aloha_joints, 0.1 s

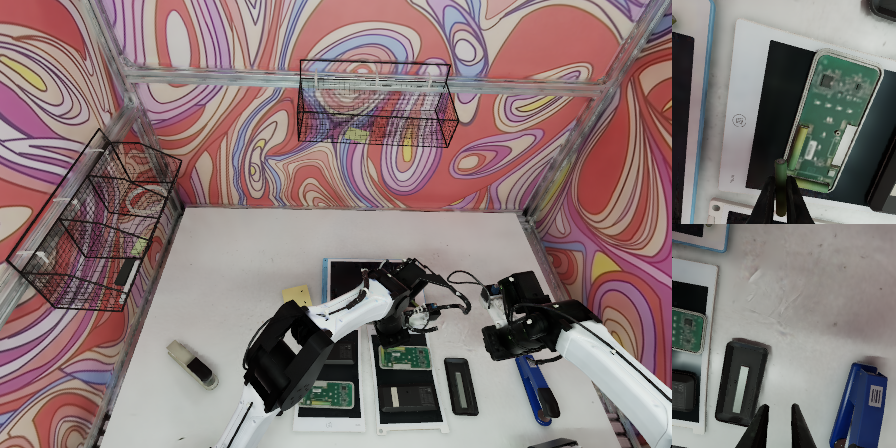R joints 11 71 51 -57 1 0, 238 -265 116, 23 3 -97, 17 -99 1, 17. L joints -49 126 100 -54 5 29, 293 -55 52, 4 -20 -98, -98 -21 0, 7. Camera -87 114 894, 66 -4 -75, -3 -100 3
[-0.861, 2.192, 1.749, -0.940, 0.092, 0.504, 0.07, 0.187, 1.234, 0.893, -0.988, 0.011, 0.004, 0.19]

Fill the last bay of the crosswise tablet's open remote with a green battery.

[-0.947, 2.116, 1.623, -0.833, 0.143, 0.662, 0.00, 0.187, 1.234, 0.893, -0.988, 0.011, 0.004, 0.18]
